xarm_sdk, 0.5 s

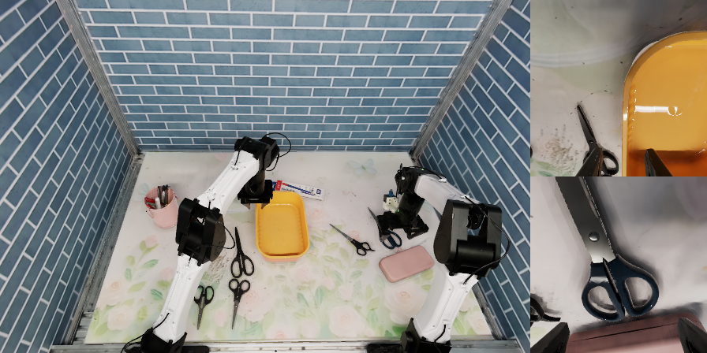R 333 -362 42, -17 -2 -98, 7 -100 1, 84. L 410 87 109, -1 -1 -100, 2 -100 1, 33. Camera -118 78 887, 64 -2 -77, -1 -100 2
right.set_servo_cartesian([333.1, -362.2, 42.2, 179.3, 10.0, 3.9])
right.set_gripper_position(810)
left.set_servo_cartesian([409.5, 87.4, 109.0, 179.4, 0.4, 1.1])
left.set_gripper_position(316)

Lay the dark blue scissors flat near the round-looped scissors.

right.set_servo_cartesian([334.4, -362.4, 15.9, 179.9, 11.0, 3.1])
right.set_gripper_position(813)
left.set_servo_cartesian([407.2, 88.7, 105.8, 180.1, 1.0, 1.0])
left.set_gripper_position(329)
